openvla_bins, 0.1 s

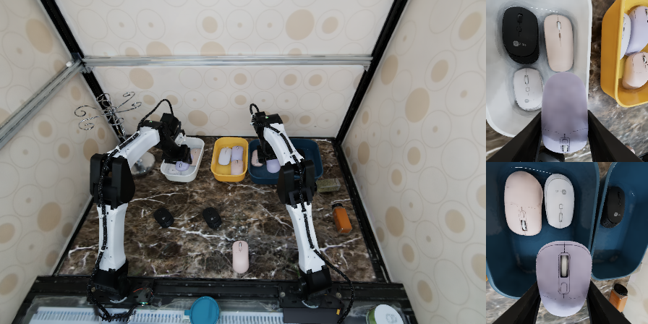R 127 -4 991, 24 51 83, 97 -16 -18, 57. L -258 -1 1002, 23 47 85, 97 -4 -24, 58. Camera 858, 0 -66 -75

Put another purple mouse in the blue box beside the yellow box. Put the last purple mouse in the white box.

128 128 128 128 128 127 119 128 128 128 127 128 129 121
